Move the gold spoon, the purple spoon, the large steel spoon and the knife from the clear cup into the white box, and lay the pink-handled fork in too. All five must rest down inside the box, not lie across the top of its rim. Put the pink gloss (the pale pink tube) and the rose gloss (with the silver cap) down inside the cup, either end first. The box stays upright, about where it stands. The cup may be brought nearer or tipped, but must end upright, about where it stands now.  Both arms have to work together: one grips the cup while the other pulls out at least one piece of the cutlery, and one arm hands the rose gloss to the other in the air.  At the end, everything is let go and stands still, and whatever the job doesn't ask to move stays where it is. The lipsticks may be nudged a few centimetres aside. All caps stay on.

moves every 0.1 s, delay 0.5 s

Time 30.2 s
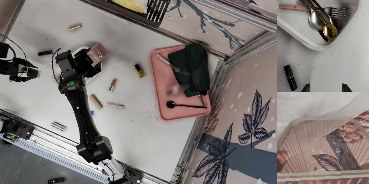C585 R443739312529571564441460570067 L374754299549587505483515403040

R500502501
R498502501500498505490 L505500498500499501500
R495503501500496510490 L510500496501497501500
R490503500500491521490 L525501489501495502500
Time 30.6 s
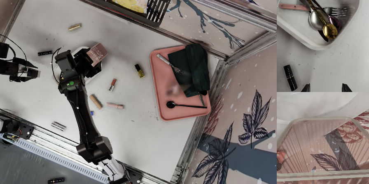C585 R443738312529571564440461570067 L374754299549587505483515403040

R485501499500487530490 L537501485502494503500
R483495497501484539490 L549501482503493503507
R480489497503482544490 L554502482503491502507
R480488495503481546490 L558505481503490500500
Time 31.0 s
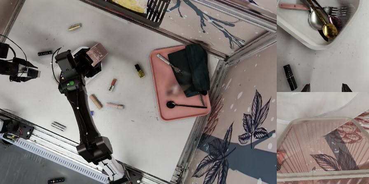C585 R443739313526572564440461569067 L374754298548588505483515403040

R478488493502480547490 L560506481503489498500
R478489492501480546490 L561508480503490497500
R479488490501479546490 L562511480503490497500
R480486488501479546490 L563514479502491497500
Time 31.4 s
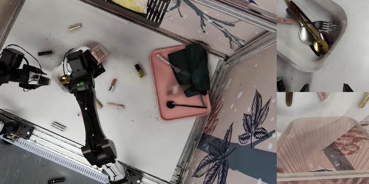C585 R444740311503578562445449566067 L386755290544589504481514403045

R482484486501479546490 L564514479502492497500
R485484486501481542490 L568511483502493495500
R487488487501482539490 L573507488503494493500
R489498489499486530490 L576507493502495491500
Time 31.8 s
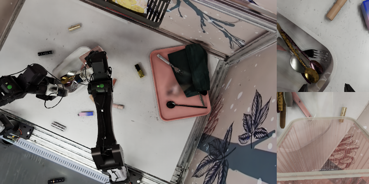C585 R445739309459570559464429560067 L406758277543590507481516403046

R491508492497490522490 L578509494501495491500
R493517494495494512490 L575514497500496491500
R495522495494497506490 L572516498500497491500
R495521496494498504490 L561520500501497492500
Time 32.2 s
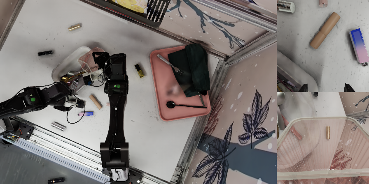C585 R447734307429547553487418556067 L423765267541591506481515403046

R496521496494498503490 L554523501501498492500
R496521496494499503490 L541522503502499494500
R496522496494499503490 L533521504502499495500
R496522496493499503490 L524514504502499496500
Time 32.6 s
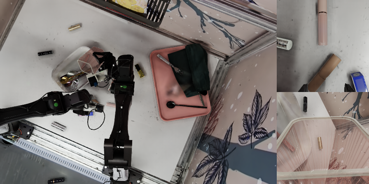C585 R447733306421536550495416554067 L443771263544590505482514403046

R496521496494499503490 L519509503501499496500
R496521496494499503490 L516503503501499496500
R496521496494499503490 L516500503501499496500
R496518497494498503490 L515500503501499496500
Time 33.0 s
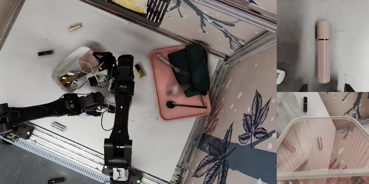C585 R447733306421537550495416554067 L453780262545589505482514403046

R497511497496498502490 L515501502501499496500
R497502498 L513502502501499496500
R498496498 L513502502501499496500
R499496498 L511501502501499497500
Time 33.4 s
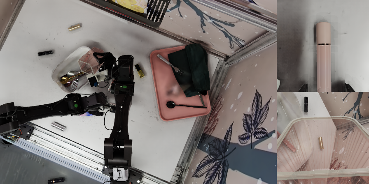C585 R447735306421537549496417555067 L454782262545589505482514403046

R499497499 L509499501
R499497499 L506498501
R500497500 L502499501
R501497500
